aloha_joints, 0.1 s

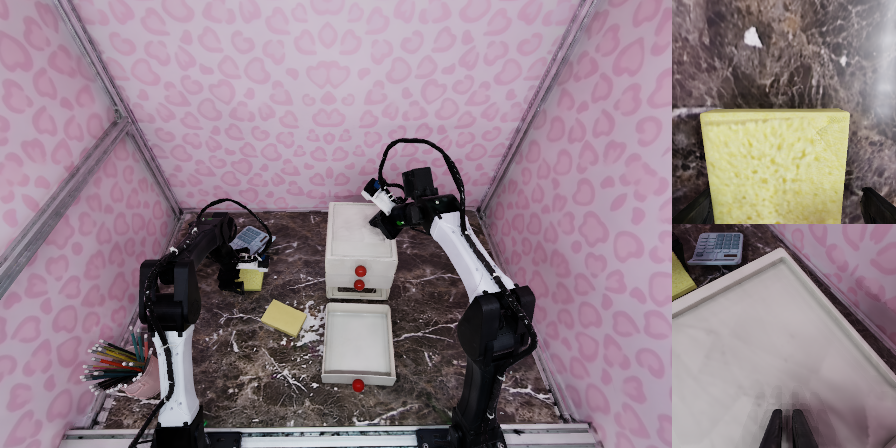R joints 13 113 112 -49 -25 -32, 489 -126 238, 46 55 -70, 79 -61 3, 8. L joints 1 132 107 -65 14 91, 442 270 21, -3 -22 -97, -100 0 3, 90. Camera -78 -12 896, 65 -1 -76, -1 -100 0
[0.012, 2.310, 1.863, -1.136, 0.243, 1.587, 0.96, 0.219, 1.969, 1.950, -0.863, -0.439, -0.554, 0.09]

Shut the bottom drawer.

[0.015, 2.278, 2.020, -1.315, 0.242, 1.589, 0.97, 0.214, 1.991, 1.934, -0.917, -0.407, -0.548, 0.08]
